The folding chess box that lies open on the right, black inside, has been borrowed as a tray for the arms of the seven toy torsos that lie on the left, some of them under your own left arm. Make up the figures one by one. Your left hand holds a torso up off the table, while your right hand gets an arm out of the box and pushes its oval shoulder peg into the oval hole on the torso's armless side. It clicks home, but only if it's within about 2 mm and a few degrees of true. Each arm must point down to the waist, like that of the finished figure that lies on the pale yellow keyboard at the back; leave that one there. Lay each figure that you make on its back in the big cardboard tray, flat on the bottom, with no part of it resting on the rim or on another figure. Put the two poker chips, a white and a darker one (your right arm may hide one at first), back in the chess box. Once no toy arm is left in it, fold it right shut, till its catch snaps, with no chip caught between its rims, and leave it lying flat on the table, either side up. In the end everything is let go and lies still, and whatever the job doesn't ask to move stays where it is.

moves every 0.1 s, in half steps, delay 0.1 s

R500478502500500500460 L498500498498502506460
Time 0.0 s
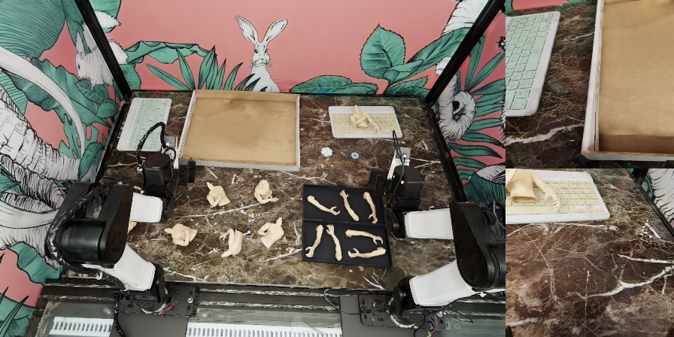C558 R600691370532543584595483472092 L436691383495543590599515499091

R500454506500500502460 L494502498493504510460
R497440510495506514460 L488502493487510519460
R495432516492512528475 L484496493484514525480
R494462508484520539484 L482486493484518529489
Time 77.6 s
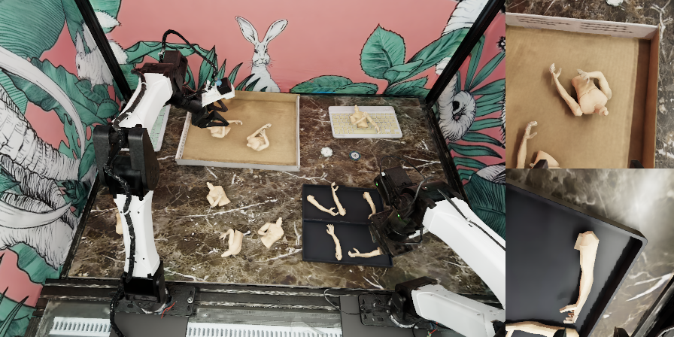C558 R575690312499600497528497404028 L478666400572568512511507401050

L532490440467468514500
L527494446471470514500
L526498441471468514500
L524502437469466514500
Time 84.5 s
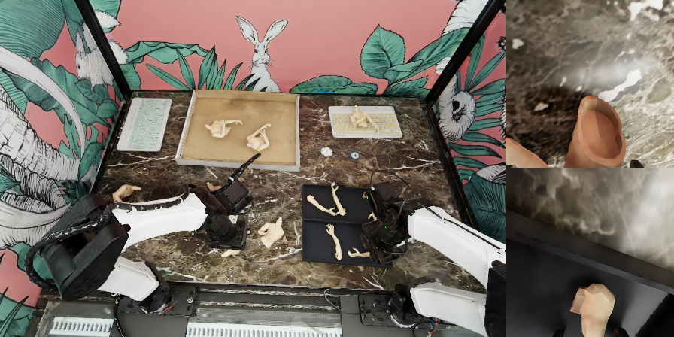C558 R575708313499600498528499404028 L483706318522597497596477486050

R500504496
hold
hold
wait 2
R500500496502500500473 L500500500500500500460
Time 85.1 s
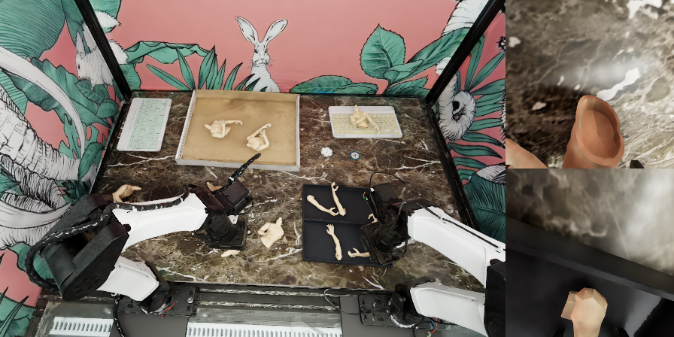C558 R575708312499600497528498404028 L483706318523597496596477486050

R500502494502500500473 L500500500500500500460
R502502494500500500489 L500500500500500500469
R502502494500500500489 L500500500500500500472
R502500494498500500489 L500498500500500500472
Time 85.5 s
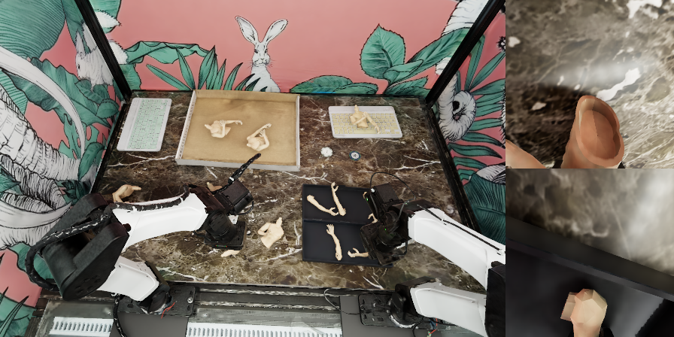C558 R575708313499600499528499404012 L483706318523597496596477486029

R500500494 L500498500500500500472
R500500494
R500502494
R500500494
R502502494
R500500494
R500500494
R500500494
R502502494
R502500494
R500500494
R500500496
R500478500 L502476502498498498490
R500456506 L502452504496496498490
R495410516502498498490 L507430510490482493490
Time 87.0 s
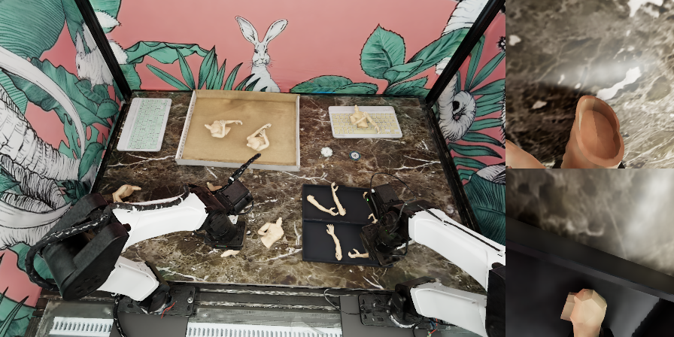C558 R575708311499600496528497404012 L483705318522597495596477486029

R490370537514496497490 L511416517485470491490
R487364547526490494490 L505428514479462491490
R488382537529484490490 L499442508474460492490
R494412526525486486490 L496458500474466494490
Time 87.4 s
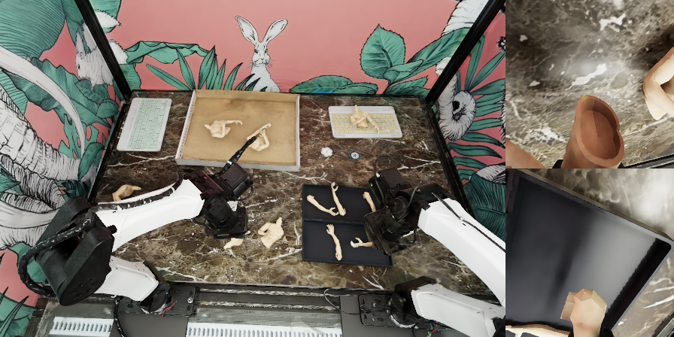C558 R572691315498600503532503405012 L485694321527596493596473500029

R490420533531486484490 L498456502472464494490
R483414549543484485490 L501452508472460492490
R472408560553482487490 L505450514471456490490
R468404566561484492490 L505454514466454492490
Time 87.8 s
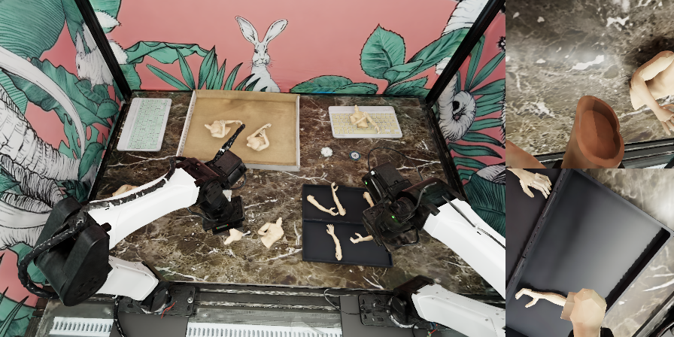C558 R569681317503599513544510411012 L485688323532594487593471521029

R460406566562486496490 L505460512462454494490
R454404565564488502490 L503464510460454493490
R444398567568488508490 L503468512460456493490
R438392568569490512490 L503468512460456493490
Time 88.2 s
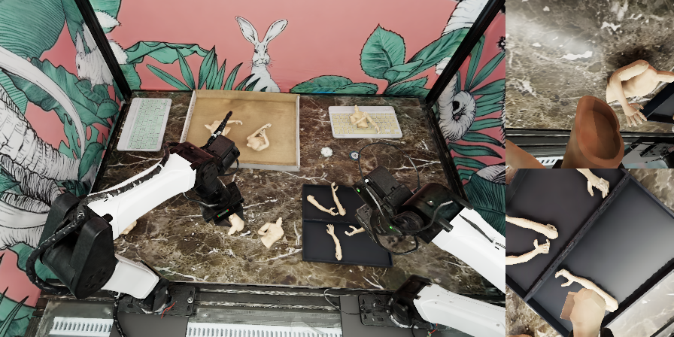C558 R563672320504594534556526422012 L486682326539590482584473546029

R450406561557496514490 L504478506468468496490
R446404557555498517490 L506480506468470496490
R439400552555498519490 L503482508466470496490
R439402546553498521490 L503482512470472496490
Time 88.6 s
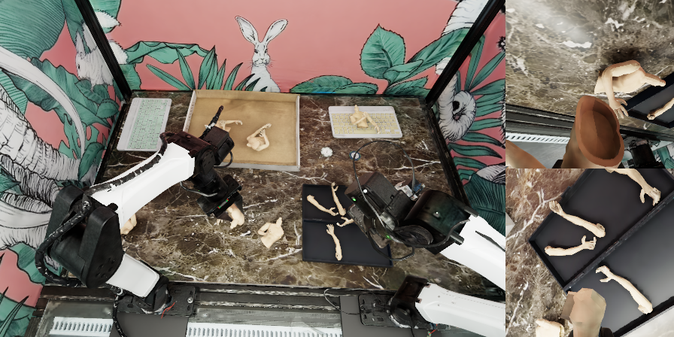C558 R557664323499586551562540433012 L486679328544587476575480563029

R429398546553498523490 L503484512470472496490
R425398543553500523490 L503484510470474498490
R415398539553498525490 L503486512470472498490
R407412540551502519490 L501488514468472498490
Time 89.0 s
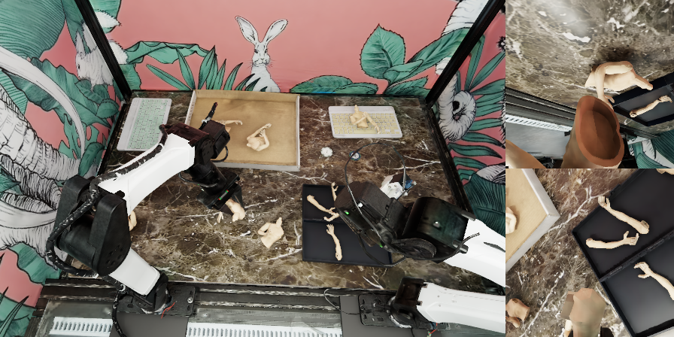C558 R547657325491577564566553446012 L486677331548583472565488575029

R403428540547504515490 L501490512468472498490
R395436538545506513490 L501490514466472498490
R422440535537508516490 L501492508474480496490
R428452534535510512490 L501490508474480496490
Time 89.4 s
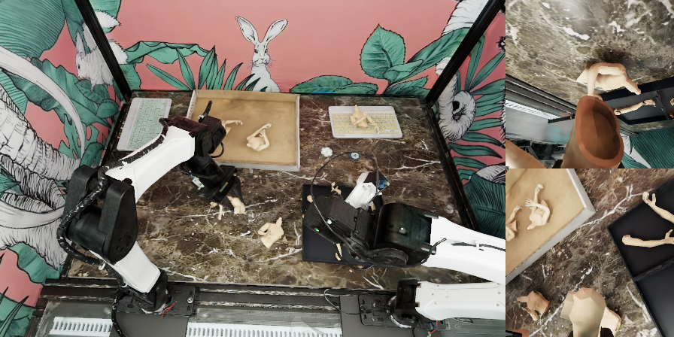C558 R534655326490568573571556458012 L486677335551580468555498583029

R428468534534510506490 L501490510472478498490
R414488531532508498490 L501492516468474498490
R430484528528508504490 L501494510472480498490
R436488528528508504490 L499494508470478498490
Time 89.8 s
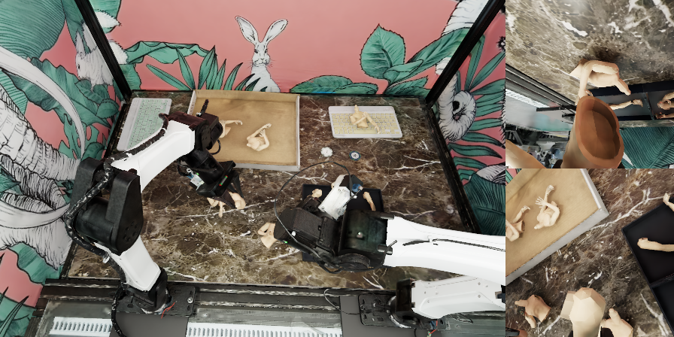C558 R526660328496563578577552462012 L486677337555576466547506588029

R438494528528508502490 L501492510468478498490
R430512526528508494490 L499492516466474498490
R442502522524506500490 L499492510472480496490
R445504521524506500490 L499492508470478496490
